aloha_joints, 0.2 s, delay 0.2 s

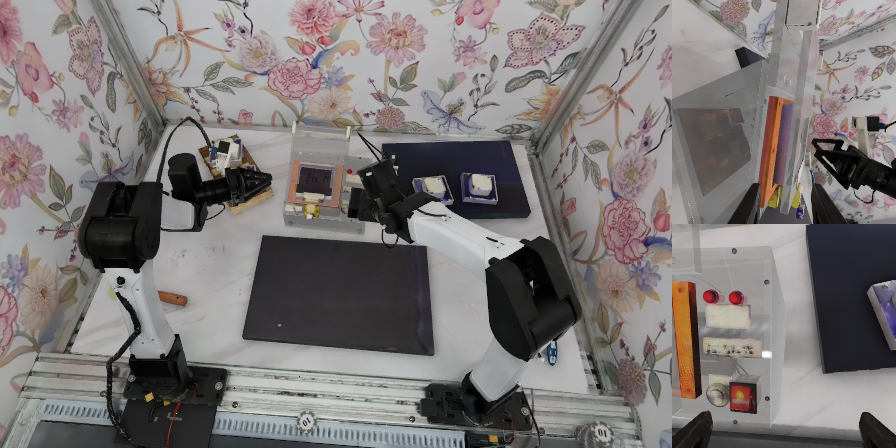R joints 35 98 69 -21 18 30, 396 -89 132, 67 10 -73, 1 -99 -12, 94. L joints 4 117 54 50 68 -56, 444 178 132, 42 -90 -8, -31 -23 92, 34. Camera -149 -29 865, 55 4 -83, 7 -100 1
[0.066, 2.048, 0.940, 0.870, 1.193, -0.976, 0.37, 0.617, 1.711, 1.199, -0.363, 0.311, 0.528, 1.00]

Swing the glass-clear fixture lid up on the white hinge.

[0.066, 2.056, 0.956, 0.869, 1.210, -0.985, 0.36, 0.623, 1.719, 1.216, -0.372, 0.327, 0.539, 1.00]
